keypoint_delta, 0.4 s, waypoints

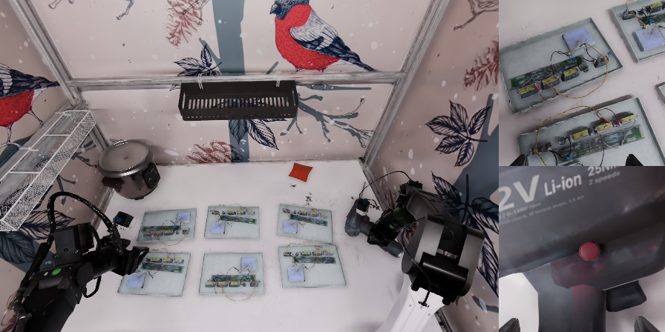R 435 778 430, -13 98 15, 71 -1 70, 75. L -331 655 323, 26 71 65, 93 -1 -36, 60. Camera 807, -1 71 70, 100 1 0

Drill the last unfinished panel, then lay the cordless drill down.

R466425494496500493501502501 L500500500504500498496500502
